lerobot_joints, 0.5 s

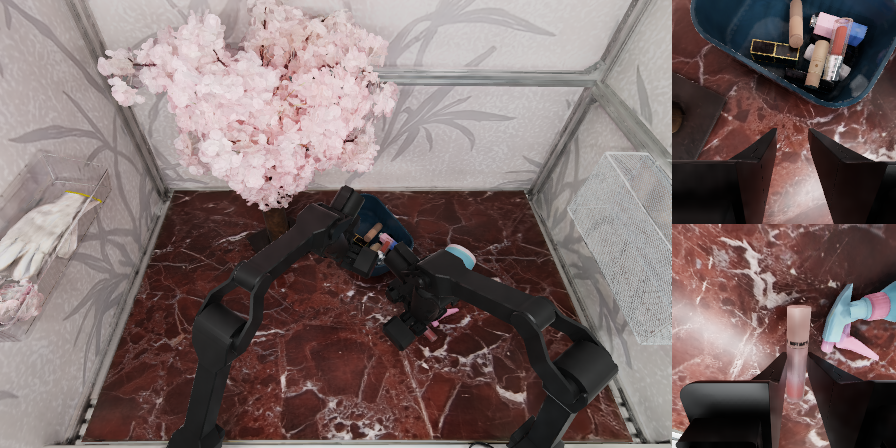R joints 34 102 72 -59 7 -4, 276 -142 61, 8 -9 -99, 62 -78 12, 15. L joints -33 122 106 -51 -2 -2, 429 36 103, 35 -19 -92, -50 -87 -1, 28. Camera -113 56 874, 64 -1 -77, 0 -100 1
{"right_j1.pos": 34.4, "right_j2.pos": 102.2, "right_j3.pos": 71.7, "right_j4.pos": -58.8, "right_j5.pos": 6.9, "right_j6.pos": -4.2, "right_grip.pos": 17, "left_j1.pos": -32.8, "left_j2.pos": 122.3, "left_j3.pos": 106.5, "left_j4.pos": -51.0, "left_j5.pos": -1.8, "left_j6.pos": -2.4, "left_grip.pos": 32}

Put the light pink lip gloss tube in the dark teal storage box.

{"right_j1.pos": 34.4, "right_j2.pos": 102.2, "right_j3.pos": 71.7, "right_j4.pos": -58.8, "right_j5.pos": 6.9, "right_j6.pos": -4.2, "right_grip.pos": 0, "left_j1.pos": -32.2, "left_j2.pos": 102.9, "left_j3.pos": 84.1, "left_j4.pos": -68.5, "left_j5.pos": -0.8, "left_j6.pos": -2.5, "left_grip.pos": 33}
